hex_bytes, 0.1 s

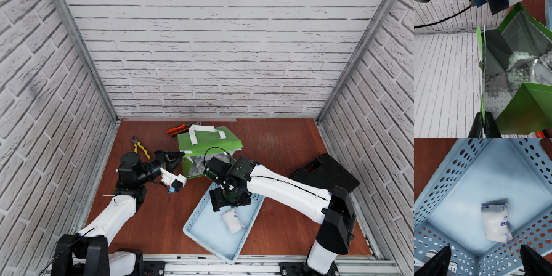R 78 749 299, -6 100 4, 97 5 22, 77. L -91 643 439, 81 6 59, -7 100 -1, 2. Camera 886, 0 78 63, 100 -1 0

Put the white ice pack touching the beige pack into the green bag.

8008008008098077FF1D18008008008017F7802FFF
